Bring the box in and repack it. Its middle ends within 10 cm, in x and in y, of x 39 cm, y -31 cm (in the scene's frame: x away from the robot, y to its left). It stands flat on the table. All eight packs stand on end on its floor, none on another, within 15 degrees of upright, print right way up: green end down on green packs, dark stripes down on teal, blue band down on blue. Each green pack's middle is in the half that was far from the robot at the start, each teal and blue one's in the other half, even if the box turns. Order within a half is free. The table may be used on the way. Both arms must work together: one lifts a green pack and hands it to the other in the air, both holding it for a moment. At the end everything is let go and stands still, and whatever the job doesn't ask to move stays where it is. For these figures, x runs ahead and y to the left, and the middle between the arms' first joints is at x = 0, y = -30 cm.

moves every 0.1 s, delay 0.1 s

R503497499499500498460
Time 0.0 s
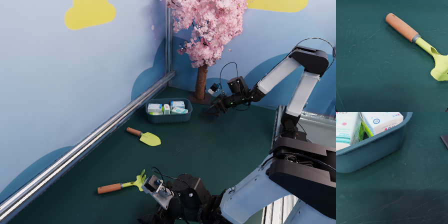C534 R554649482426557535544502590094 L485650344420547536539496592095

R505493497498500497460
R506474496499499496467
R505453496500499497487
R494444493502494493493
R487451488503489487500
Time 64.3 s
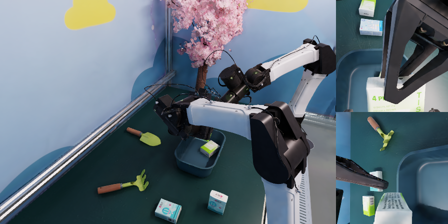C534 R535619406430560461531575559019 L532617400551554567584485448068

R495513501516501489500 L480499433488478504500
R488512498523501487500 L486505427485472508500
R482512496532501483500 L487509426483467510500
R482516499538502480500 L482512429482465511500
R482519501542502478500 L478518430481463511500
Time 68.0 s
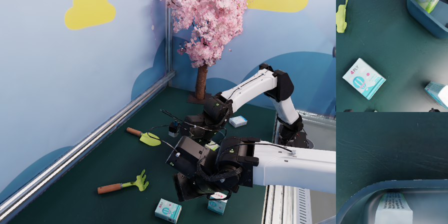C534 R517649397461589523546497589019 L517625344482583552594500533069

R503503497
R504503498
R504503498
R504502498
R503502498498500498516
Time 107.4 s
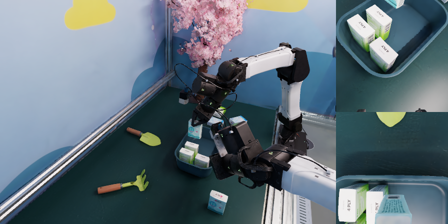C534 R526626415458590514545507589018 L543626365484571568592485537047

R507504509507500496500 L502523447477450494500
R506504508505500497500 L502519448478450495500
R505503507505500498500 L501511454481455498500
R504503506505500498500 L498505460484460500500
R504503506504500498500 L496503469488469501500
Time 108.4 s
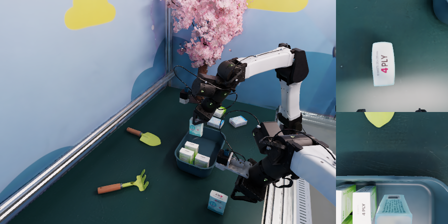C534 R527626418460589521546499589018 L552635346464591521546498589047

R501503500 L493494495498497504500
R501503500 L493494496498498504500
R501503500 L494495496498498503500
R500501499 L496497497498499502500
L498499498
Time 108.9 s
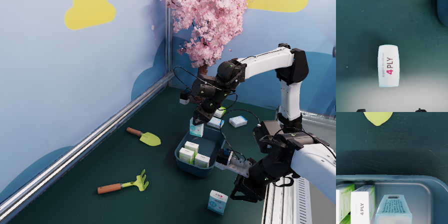C534 R528626418461590521546499589018 L550634345461590520544500590047

hold
hold
hold
hold
R496505500499499501500 L493506508502501500500
R493511499499499502500 L486511515503502500500
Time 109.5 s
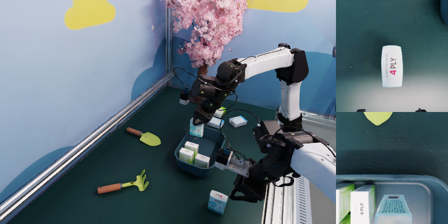C534 R528627418461590521545499589018 L550634344460590518544502590047

R493526499498499502500 L478528519503502501500
R494537499498499503500 L476545520502503500500
R496545499 L482547516501504499500
R495544498498500503500 L487537515502504498500
R492532498498500504500 L494519514504505499500
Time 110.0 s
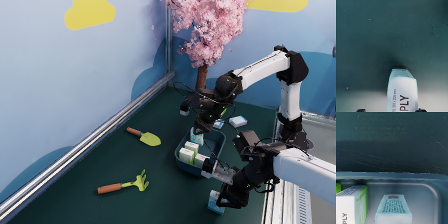C534 R530641419463591522545497589018 L541646346459590514541505591047

R492523497498500504500 L498510510504504499500
R493511498498500504500 L501506507503504499500
R495503498498500503500 L503506503502503498500
R495499498498500502500 L503507501501502498500
R497500499 L503507500501502497500
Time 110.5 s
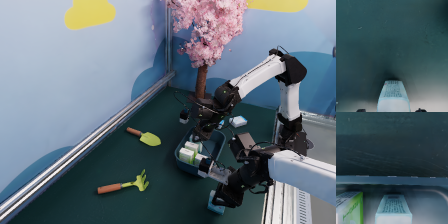C534 R529649418462590521545498589018 L540648349458589517542503591047

L503507500501502497500
L503506500
L503503501501502499470
L501501502501501500470
R500500500499500500517 L500499501501500500484
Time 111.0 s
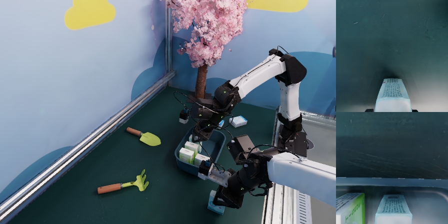C534 R528649418461590521544499590018 L540650349460590518544501590026

R500500500499500500517
R501500500500500500510
hold
R503494501501500499500 L500500499
R505489502 L500500498499500500500
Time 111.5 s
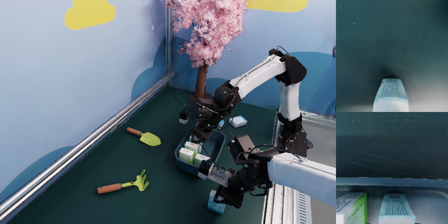C534 R528649418461590520544500590034 L540650349461590519544501590019

R505471502501499498500 L501494496498500500500
R502452501 L502488495497500499500
R502442507500493502500 L502468494496500499500
R508445514499487502500 L501449496
R524465533500478501540 L500434501499500500500
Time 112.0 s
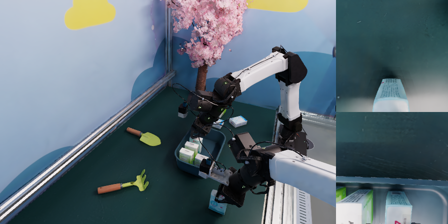C534 R528639418461590518541499591034 L541645349461590517544502590019

R532479547500471501540 L500431501499500500500
R542494557501464500521 L500448515497501500500
R540498558501458502500 L500466530496502499500
R538499555500454503500 L499487552494503499500
R538499554500452504500 L498497569495504499500
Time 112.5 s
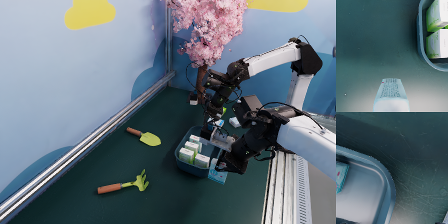C534 R544638442463593506513499599074 L539621359460589523546498589019

R538500552500451505500 L497498579497503500500
R541502550499450505500 L495494583500503501500
R544504548499449504500 L495492585501503501500
R546506547498449502500 L495495584500503501500
R543507547497450501500 L496499581499503501500
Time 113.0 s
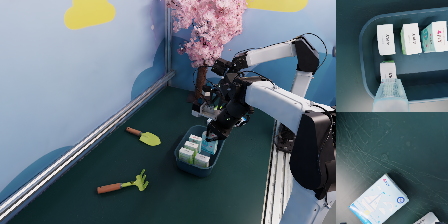C534 R560641471464593487468500595074 L537621392463590522552501585019

R543505547497452502500 L498504578497503501500
R539503540496457502500 L499513568496502501500
R536502533496462502500 L500522558495501501500
R526499518495471501500 L500524536494500501500
R518497508495480501500 L500522522495500501500
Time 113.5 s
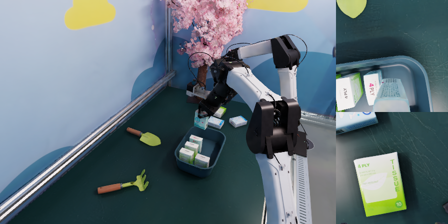C534 R575646498473593474430500572074 L535622426464589527556497583019

R511495495495487500500 L501515505495499501500
R508494490495492499500 L502508499496499501500
R506494488495496499500 L502505498497499501500
R505494490495498499500 L502506499497499501500
R504494491495499499500 L501507500497499501500
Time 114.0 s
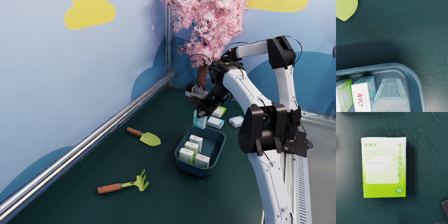C534 R577646500476592471421499561074 L534625429464590525556499583019

R504494491495499498500 L501508500497499501500
R503495491495499499500 L501510500497499501500
R502497493496500499500 L501508498
R502500495497500499500 L500503499
R500500497
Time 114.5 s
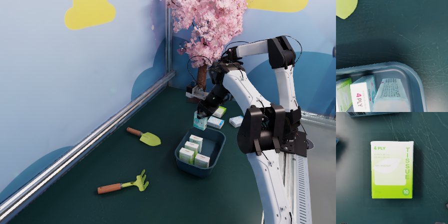C534 R578645498478592467420502560074 L535627429464590523556501583019

hold
hold
hold
hold
R494506499501500501500 L500506503501500500500
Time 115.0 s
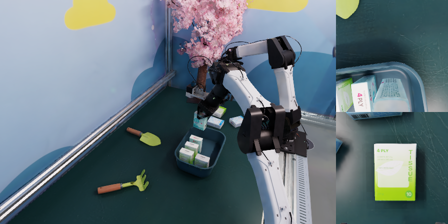C534 R578645497478591466420503560074 L535627429463590523555502583019

R490513496502500502500 L500511506503499500500
R485530490502500502500 L500524507504499501500
R482545482 L501525509507499501500
R483543483 L502520510510500502500
R486536489502501501500 L502513514513500502500
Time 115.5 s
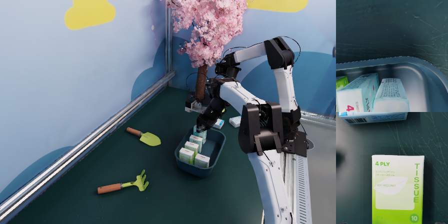C534 R576653492478591464419504559074 L535645426464593513554510583019

R491522498503502501500 L501502514514500502500
R494512501 L501497514512500502500
R497506500 L501497512509500500500
R498505499 L502496510507501499500
R499504497 L503496506505501498500
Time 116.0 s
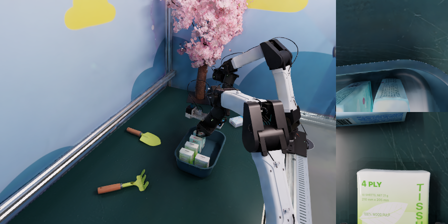C534 R573660491477591466419502559074 L535651427461590518554506584019

R499504497 L504495504504501498500
R500504497 L504496504503501498500
R500503498 L504496504503501498500
R500501500500500500468 L504496503503501498500
R500500501500500500468 L504496503503501498500
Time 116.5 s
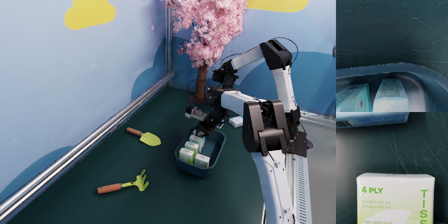C534 R573661490477591466420502560067 L535651427461590520554505584019

R500499500500500500483 L504496503502501498517
L504496503502501498517
L502496501501501499510
L500495500
L500488498499500501500
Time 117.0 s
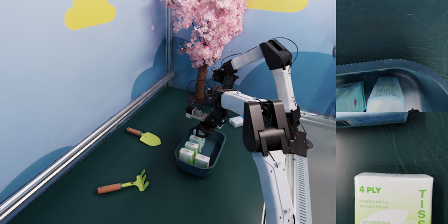C534 R573661490477591466420502560044 L536652428463591521555502584035

R501499499 L499482496
R501492497498499500500 L500461498500500500500
R502485494497499500500 L500442501503500500500
R501465490495499501500 L501430493512499495500
R499447488493499502500 L502434479518498491500
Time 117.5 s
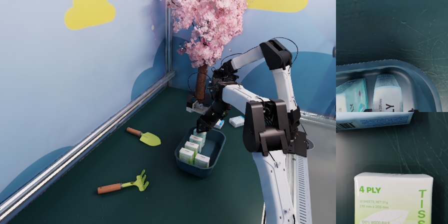C534 R574660489479591464420505560044 L537641430464590525555499584035

R494426486493499505500 L504444453525497484515
R493414482492498507500 L500447446535495481515
R488425468490498508500 L497451441540493478508
R484441455488498509500 L498450447544493478500
R477463435485497509500 L500454458541495480500
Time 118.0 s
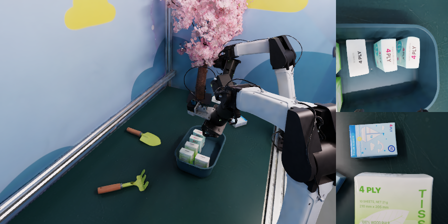C534 R569637486473587460419502558044 L539624403480585549545464582049

R470475425484498510500 L502459463537497482500
R466481418482499511500 L501469478528498487500
R462482420483501513500 L501478486520499491500
R458481424483502514500 L500486499512501495500
R456480426483502515500 L498492503507501498500
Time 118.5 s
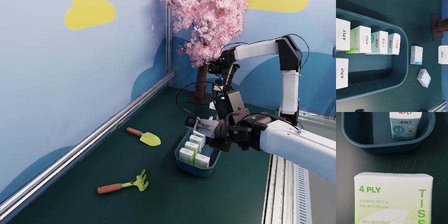C534 R559631455470575441414506551044 L539613386488565575529430565049

R454479427483502516500 L497494505504501500500
R454479426483502516500 L496495504
R454477426482502517500 L496496504
R453474426482501517500 L495496504
R457474434483501516500 L496497503
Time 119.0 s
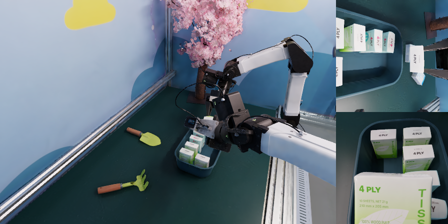C534 R547630422466560427412507547044 L540612386490563577528427563049

R460474442485501515500 L496498502
R470478460488501513500 L498500501
R477482473491501510500
R484487488494501508500
R488490495496501506500
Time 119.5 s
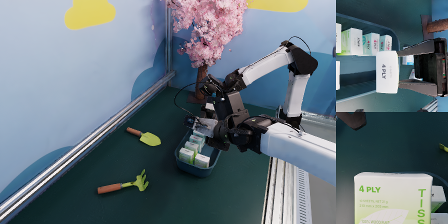C534 R538626402461546420411505546044 L539611387489561578528426561049

R492494498497500505500
R494496499498500504500
R495497499498499504500
R496497499499499504500
R496498499499499503500
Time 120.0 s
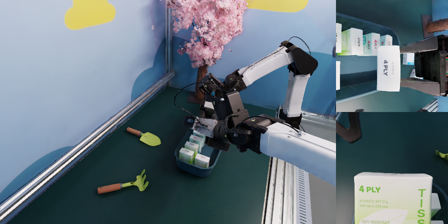C534 R536625401459543420412504547044 L539611387490562578528427562049

R498498499
R499498500
R500499500
hold
hold
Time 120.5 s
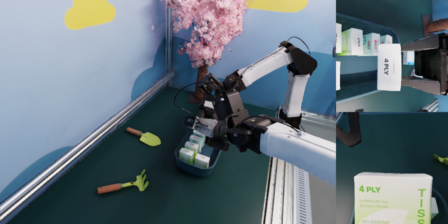C534 R535624401459542419411503546044 L539611387490562578529427562049

hold
L495501504
L490501507500501501500
L486501510
L485496511502502503500
L489488511505502503500
L493484509505502503500
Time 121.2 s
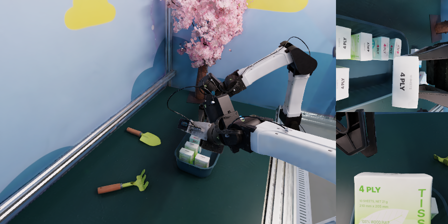C534 R535624401459542419411503546044 L534616388490565576528429565049

L495490517505501503500
L495498526505501503500
L496508532504500502500
L497511533503500502500
L498503524503499502500
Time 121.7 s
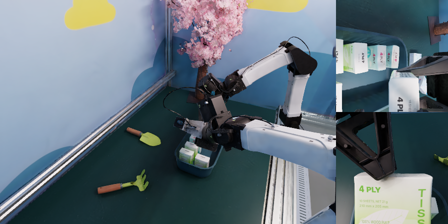C534 R535624401459542419411503546044 L532619394491564577530428563049

L498496514503498501500
L497490507503498501500
L498490506503498501500
L498490505503498501500
L498490505503498501500
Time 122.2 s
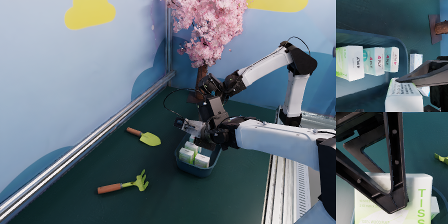C534 R535624401459542419411503546044 L532622398492563577531428562049

L499491505
L500493504
L500496502501500500467
L500499500500500500467
L500500500500500500482
